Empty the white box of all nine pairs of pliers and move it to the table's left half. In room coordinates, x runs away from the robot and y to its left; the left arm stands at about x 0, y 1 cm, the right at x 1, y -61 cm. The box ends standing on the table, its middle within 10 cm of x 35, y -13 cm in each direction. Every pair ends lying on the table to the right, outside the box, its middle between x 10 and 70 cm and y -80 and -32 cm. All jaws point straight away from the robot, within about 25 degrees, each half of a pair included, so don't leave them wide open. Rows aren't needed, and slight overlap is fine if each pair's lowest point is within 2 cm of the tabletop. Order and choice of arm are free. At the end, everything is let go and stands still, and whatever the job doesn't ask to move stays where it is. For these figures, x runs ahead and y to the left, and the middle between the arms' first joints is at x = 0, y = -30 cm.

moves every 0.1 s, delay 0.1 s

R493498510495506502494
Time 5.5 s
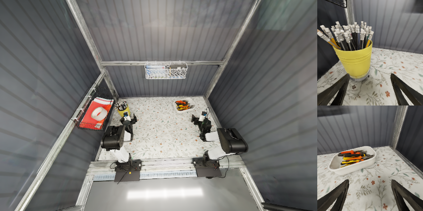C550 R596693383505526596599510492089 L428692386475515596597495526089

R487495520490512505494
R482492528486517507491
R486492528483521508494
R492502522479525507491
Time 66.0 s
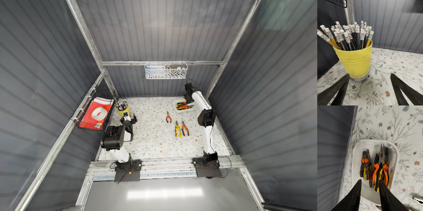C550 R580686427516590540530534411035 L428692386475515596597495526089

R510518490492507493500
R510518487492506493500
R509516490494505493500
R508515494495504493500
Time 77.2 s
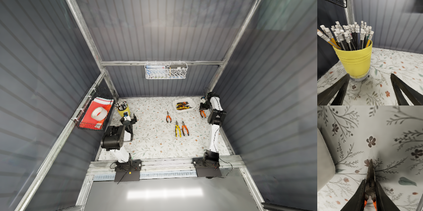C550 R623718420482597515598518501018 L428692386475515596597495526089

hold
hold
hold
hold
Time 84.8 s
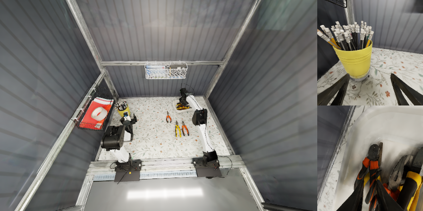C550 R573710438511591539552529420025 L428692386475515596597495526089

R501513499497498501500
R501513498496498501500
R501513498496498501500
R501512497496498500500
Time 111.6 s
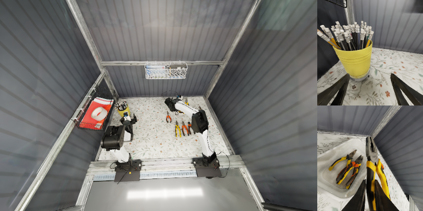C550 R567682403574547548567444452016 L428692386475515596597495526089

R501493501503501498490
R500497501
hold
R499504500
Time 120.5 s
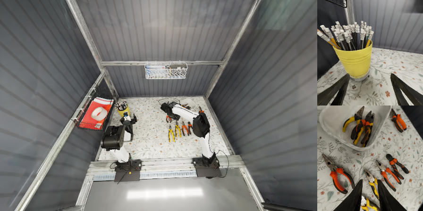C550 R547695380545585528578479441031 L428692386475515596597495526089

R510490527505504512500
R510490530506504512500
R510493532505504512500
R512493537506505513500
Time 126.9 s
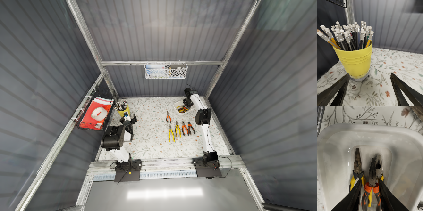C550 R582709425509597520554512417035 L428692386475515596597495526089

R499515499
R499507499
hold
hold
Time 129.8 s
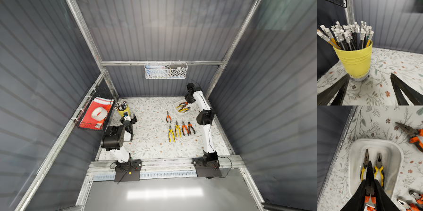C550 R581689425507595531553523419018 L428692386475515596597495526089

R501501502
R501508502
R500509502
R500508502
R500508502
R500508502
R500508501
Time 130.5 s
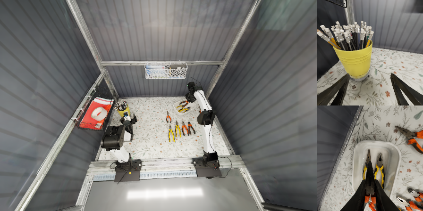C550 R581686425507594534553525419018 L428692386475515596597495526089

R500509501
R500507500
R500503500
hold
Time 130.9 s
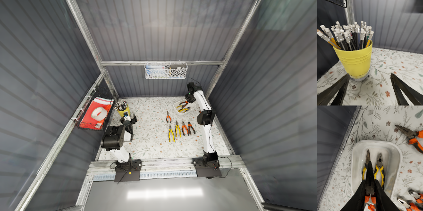C550 R582688426507594533553524419018 L428692386475515596597495526089

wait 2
R504502485498494498490
R509505471497488497490
R509499466498486497490
R510478471505484499490
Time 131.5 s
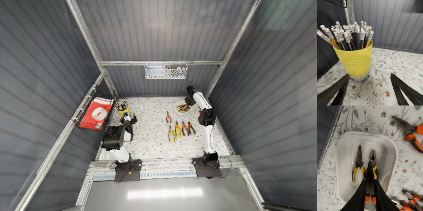C550 R583697417509597522559513420018 L428692386475515596597495526089

R510468479509482500490
R507474478507483501490
R507482472504482500490
R507489468502480500490
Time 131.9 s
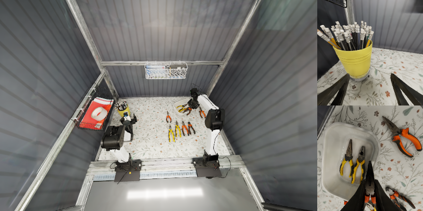C550 R588694408508597525570512430018 L428692386475515596597495526089

R505491468500482500490
R506489468501481500490
R507489467501480500490
R506491467501482500490
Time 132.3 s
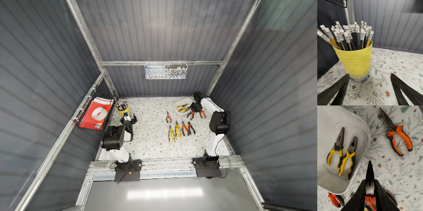C550 R591695396506597522581508443018 L428692386475515596597495526089

R506493466500480500490
R506497465500478499490
R503497471500482500490
R504503471499480499490
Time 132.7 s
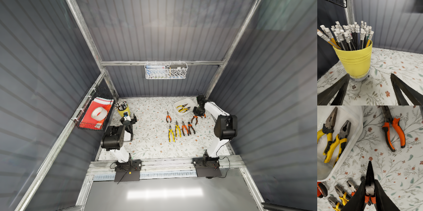C550 R595697385505598520590504458018 L428692386475515596597495526089

R504507472499478499490
R504518469497475499490
R503522471496474499490
R500513484499480500490
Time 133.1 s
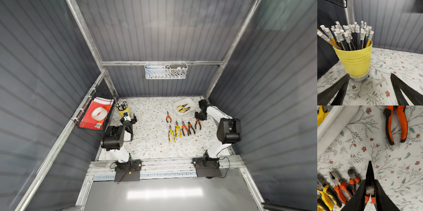C550 R598703375505599515597499476018 L428692386475515596597495526089

R497513493501482500490
R496513498502485501490
R496516497501486501490
R497516495499488501490
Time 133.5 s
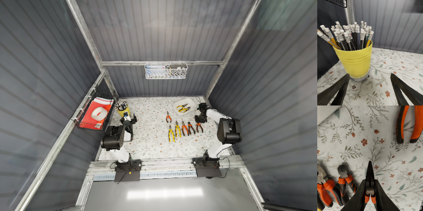C550 R599709372505599514600496493018 L428692386475515596597495526089

R497516496499492502490
R497516496499495502490
R496515495498498503490
R496513495498499503490
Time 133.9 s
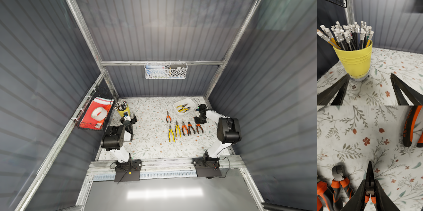C550 R599713372505599515600494501018 L428692386475515596597495526089

R496512496499499503490
R496513495499499503490
R496512494498500503490
R496509494498500503490
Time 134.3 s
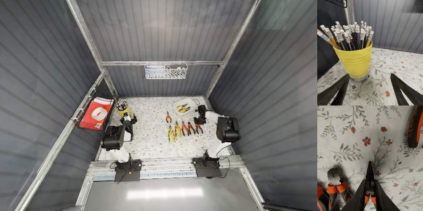C550 R599716372505599516600494501018 L428692386475515596597495526089

R496506494498500503490
R496504493498500503490
R496504493498500503490
R496504492497500503490
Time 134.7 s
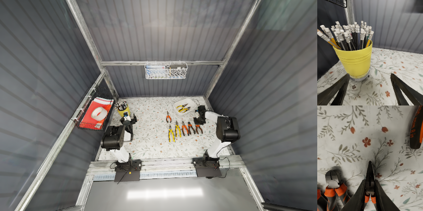C550 R599717373505599516600494501018 L428692386475515596597495526089

R496503493498500503490
R497502495498500503490
R498501496
R499500497
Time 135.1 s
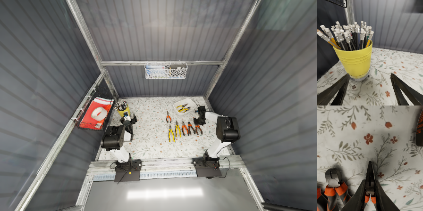C550 R598718372503599515600497501018 L428692386475515596597495526089

R499500498
hold
hold
R500500500500500499516
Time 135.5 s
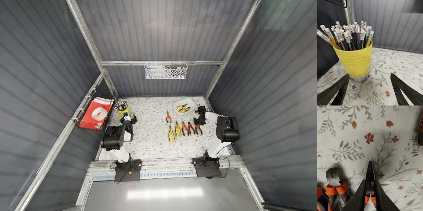C550 R598718371502599515600498501018 L428692386475515596597495526089

R500499501500500499516
R500499501500500499514
hold
hold
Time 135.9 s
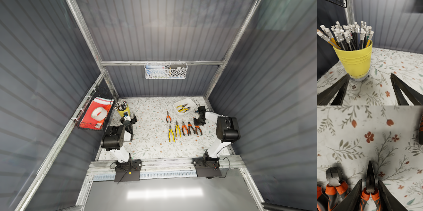C550 R598718371502599514600498501033 L428692386475515596597495526089

R501499502
R500476502
R499453502
R499438504504507501500
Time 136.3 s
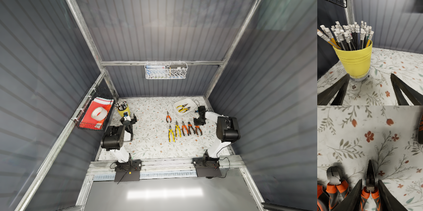C550 R598716371502599513600498501033 L428692386475515596597495526089

R498432503507514502500
R494445506507521503500
R491460511506524504500
R487478523506525504500
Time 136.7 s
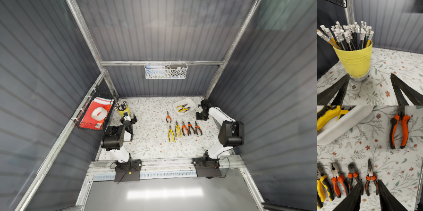C550 R597696376502598521599500489033 L428692386475515596597495526089

R486488532506525504500
R489497531505521503500
R490503533504520502500
R490503537506520502500
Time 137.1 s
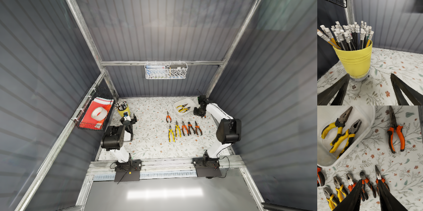C550 R593692384503597526595505470033 L428692386475515596597495526089

R489500541508520502500
R488500543509520502500
R488500545509521502500
R489500545509520501500
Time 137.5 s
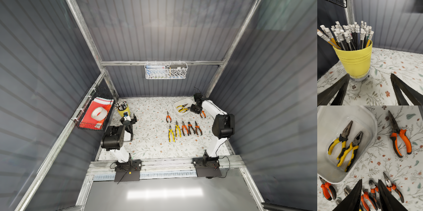C550 R588693395505596528589509454033 L428692386475515596597495526089

R489501546509520501500
R489501545509521501500
R490501542509520501500
R489502540508520501500
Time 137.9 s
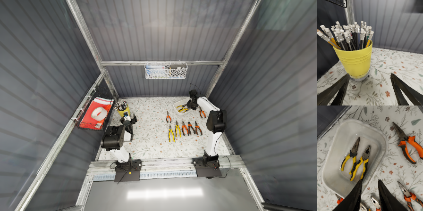C550 R584694410509593535579515441033 L428692386475515596597495526089

R490503537507520501500
R491503536506519501500
R495504523504515500500
R497505517502513499500
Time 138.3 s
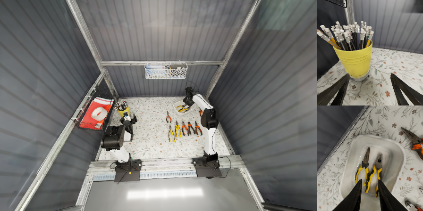C550 R579694423512591540568522430033 L428692386475515596597495526089

R498505513502512499500
R497504516502511499500
R497506513502509499500
R498506510501508499500
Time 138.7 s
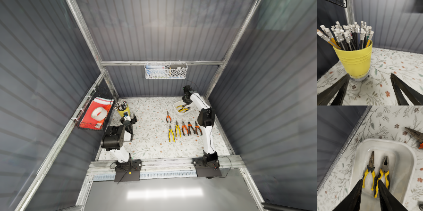C550 R577694429515590542560525424033 L428692386475515596597495526089

R499506507500507498500
R500505507500506498500
R499505507500506498500
R499507506500506498500
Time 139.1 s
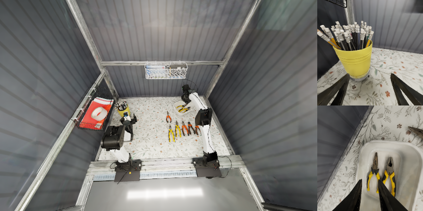C550 R576694433516589543556527422033 L428692386475515596597495526089

R499507504500505498500
R500508500499504497500
R501507498498503497500
R502505500499502497500
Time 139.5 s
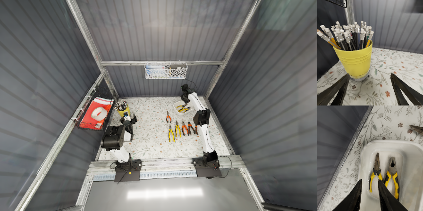C550 R576694434517589542553528420033 L428692386475515596597495526089

R502505500
R502506499499501497500
R501506499
R500505500
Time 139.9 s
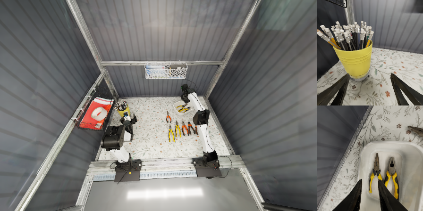C550 R576695434519589542553526420033 L428692386475515596597495526089

R500504500
hold
R500499502
R499492504503500501500
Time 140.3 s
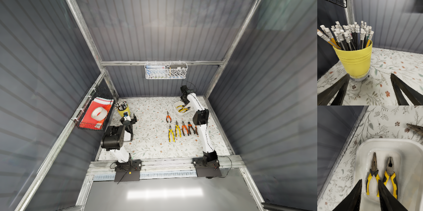C550 R576698433521590539553523419033 L428692386475515596597495526089

R499491504503500501500
R500492503
R500492503
R500494502
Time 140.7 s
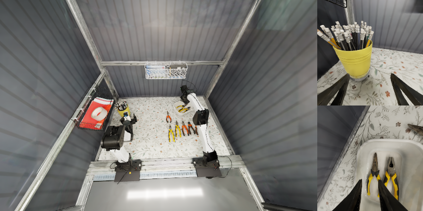C550 R576697434521589540553524419033 L428692386475515596597495526089

R500495501
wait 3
R503514499497501503500
R506529499495501506500
R505532499494501506500
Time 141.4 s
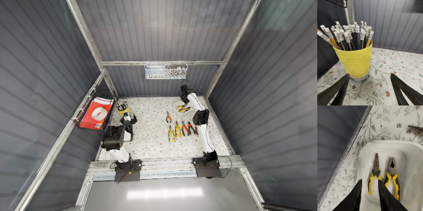C550 R576697434520589542553526419033 L428692386475515596597495526089

R506538500494501507500
R506532504496501506500
R504537504495501506500
R502536502495500505500
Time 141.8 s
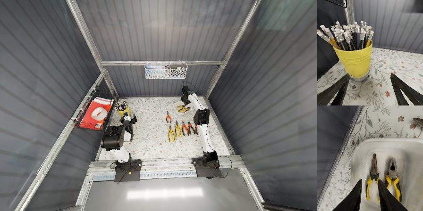C550 R578703435516591538551526418033 L428692386475515596597495526089

R501535502495500504500
R500530502496500503500
R500528503497500502500
R501527503497500502500
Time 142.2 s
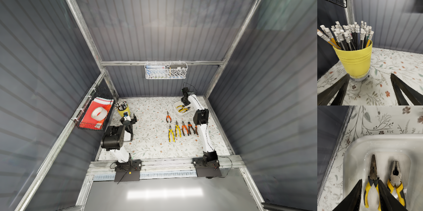C550 R579709436515592536550525417033 L428692386475515596597495526089

R502525503497500502500
R502523504
R502523503
R502523499497499501500
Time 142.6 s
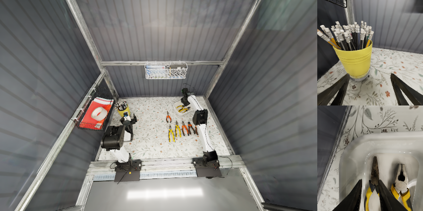C550 R579712438514592537549526417033 L428692386475515596597495526089

R502521496496499501500
R502518496496499501500
R501512497497499501500
R501512497497499501500
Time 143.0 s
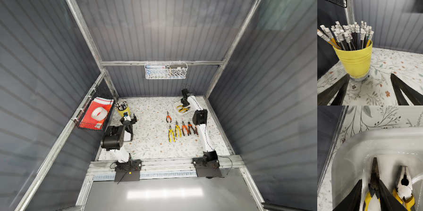C550 R579714438514592537549526417033 L428692386475515596597495526089

R501512497497499501500
R501512497497499501500
R501512497497499501500
R501511497497499501500
R501511497497499501500
R501511497497499501500
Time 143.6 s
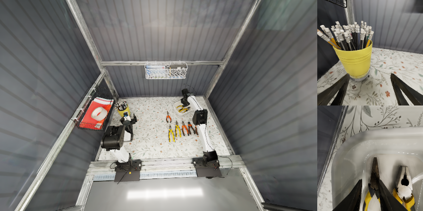C550 R579714438514592537549526417033 L428692386475515596597495526089

R501511497497500501500
R501511497497500500500
R501511497
R501511497
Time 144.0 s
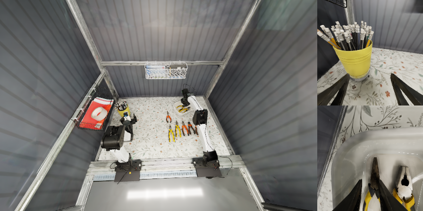C550 R579714438513592536549526417033 L428692386475515596597495526089

R501511497
R501511497
R501503494
R501495490
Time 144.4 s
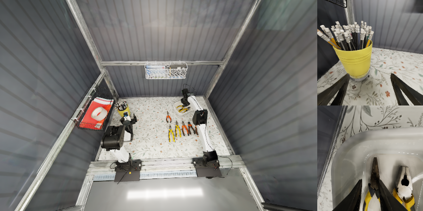C550 R579714438513592536549526417033 L428692386475515596597495526089

R502497490
R502498491
R502501493
R503503494
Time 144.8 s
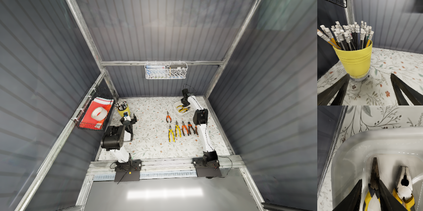C550 R579714438513592537549527417033 L428692386475515596597495526089

R503504494
R504507495497500500500
R504510495497500499500
R504511496497500499500
R504511496497500499500
R504511495497500499500
R504511495497500499500
R504511495497500500500
R504511495497500500500
R504511496497500499500
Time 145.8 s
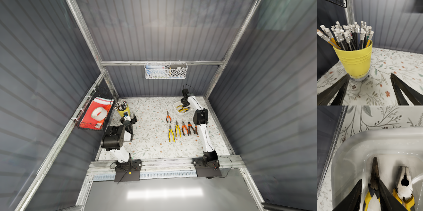C550 R579714438513592537549527417033 L428692386475515596597495526089

R504511495497500499500
R504511495497500500500
R504511495497500500500
R504511495497500500500
R504511495497500500500
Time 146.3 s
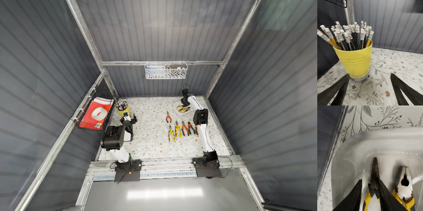C550 R579714438513592537549527417033 L428692386475515596597495526089

R504511495497500499500
R504511495497500500500
R502496490496500500508
R499481484496500500508
R500481484496500499506
R501482483496500499500
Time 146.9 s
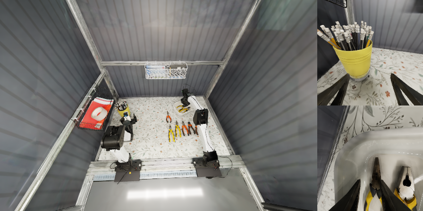C550 R579714439512592538549528418040 L428692386475515596597495526089

R501484484496500499500
R501486485496500499500
R501485495
R501483504504500500500
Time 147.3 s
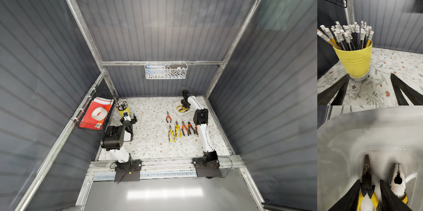C550 R579717434513594531550521416041 L428692386475515596597495526089

R501486506504500500500
R501489507504500500500
R500491508504500500500
R500493509504500500500
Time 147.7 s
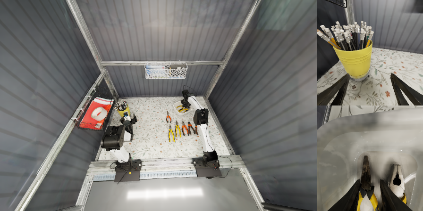C550 R580717434513594531549521416041 L428692386475515596597495526089

R500496509504500500500
R500499508503500500500
R500499506
R500499506
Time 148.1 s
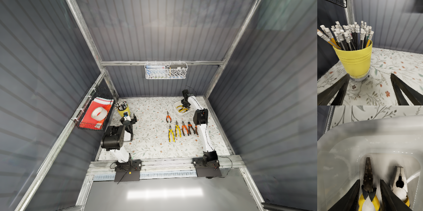C550 R580717436513594533549523416041 L428692386475515596597495526089

R500499503
R500499503
R500499502
R500499502
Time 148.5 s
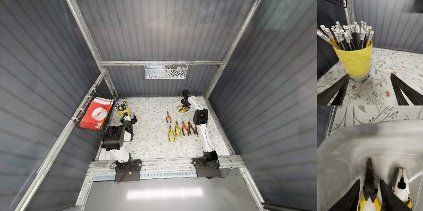C550 R580717436513593533549523416041 L428692386475515596597495526089

R500499502
hold
hold
hold
hold
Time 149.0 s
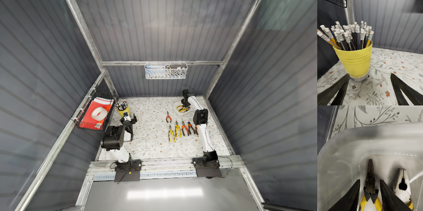C550 R580717437513593534549524416041 L428692386475515596597495526089

hold
R500501499500500500485
R500502499500500500485
R499501499500500500465
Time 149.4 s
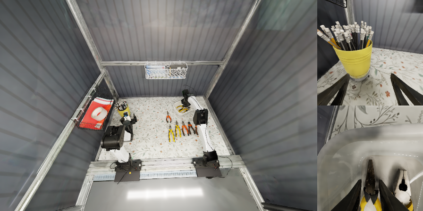C550 R581717437514593534549524416031 L428692386475515596597495526089

R498500501500500501473
R497499500500500501479
R497499500500500501479
R498499500500500501479
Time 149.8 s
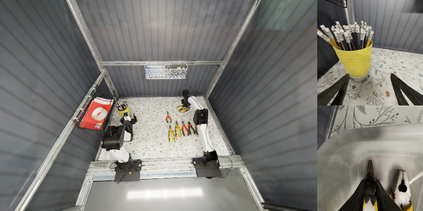C550 R581718437514593534549524416022 L428692386475515596597495526089

R498480500502500501490
R498462500504500501490
R498443500507500501490
R498425502510500501490
R499428504511500501490
R499413505515500501490
